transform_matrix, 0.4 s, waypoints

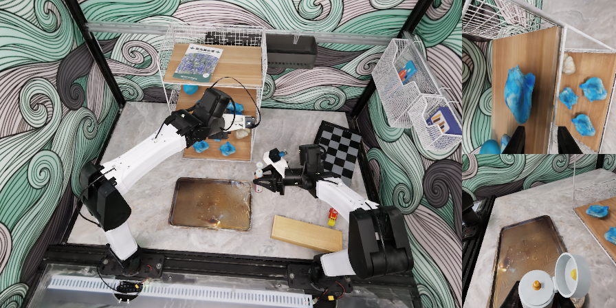R 271 -90 162, 9 94 -32, 96 -16 -21, 28. L 419 25 279, 73 -27 -63, -67 -9 -74, 30. Camera -132 -21 894, 56 3 -83, 6 -100 1
right matrix: 0.250 0.964 0.091 0.271 0.294 -0.165 0.941 -0.090 0.923 -0.208 -0.325 0.162; gripper: 0.028
left matrix: -0.141 -0.672 0.727 0.419 -0.959 -0.089 -0.268 0.025 0.245 -0.735 -0.632 0.279; gripper: 0.030

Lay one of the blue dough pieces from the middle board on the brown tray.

right matrix: 0.248 0.965 0.091 0.272 0.294 -0.165 0.942 -0.090 0.923 -0.206 -0.324 0.162; gripper: 0.000
left matrix: -0.357 -0.589 0.725 0.438 -0.934 0.233 -0.272 0.015 -0.009 -0.774 -0.633 0.280; gripper: 0.031
